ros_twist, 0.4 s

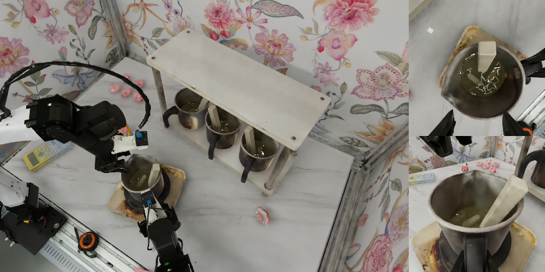R 201 -30 130, 53 80 -30, 83 -55 0, 18. L 237 67 213, 22 -27 -94, -76 -65 1, 52. Camera 51 -301 880, 47 28 -84, 51 -86 0

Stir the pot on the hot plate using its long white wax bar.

right_twist: {linear: {x: 0.000, y: 0.000, z: 0.000}, angular: {x: 0.00, y: 0.00, z: 0.00}}
right_gripper: {position: 0.000}
left_twist: {linear: {x: 0.016, y: -0.021, z: -0.019}, angular: {x: 0.08, y: 0.07, z: 0.00}}
left_gripper: {position: 0.051}
